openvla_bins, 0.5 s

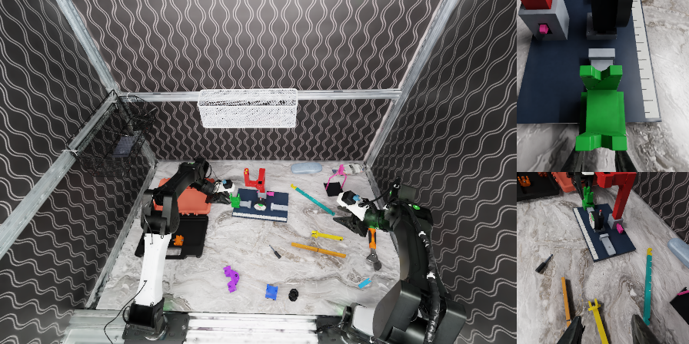R 268 139 727, -65 2 76, 49 -75 44, 41. L -139 127 998, 72 52 46, -13 76 -64, 27. Camera 870, -3 -66 -75

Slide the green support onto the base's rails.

128 128 128 128 128 128 110 135 130 127 127 129 128 72
